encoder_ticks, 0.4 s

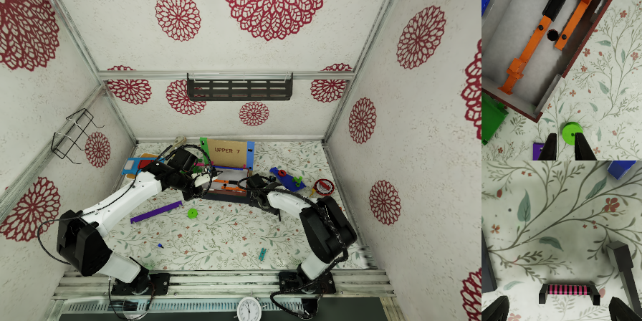R joints 31 95 54 -37 15 51, 303 -174 47, 36 -11 -93, -36 -93 -3, 81. L joints -30 89 76 -53 9 35, 300 99 176, 28 -33 -90, -91 -40 -13, 15. Camera -130 -64 879, 64 0 -77, -1 -100 0
2401,3127,2666,1631,2222,2628,81,1704,3057,2908,1442,2154,2444,15

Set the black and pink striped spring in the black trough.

2392,3159,2645,1659,2216,2619,82,1704,3057,2908,1442,2154,2444,14
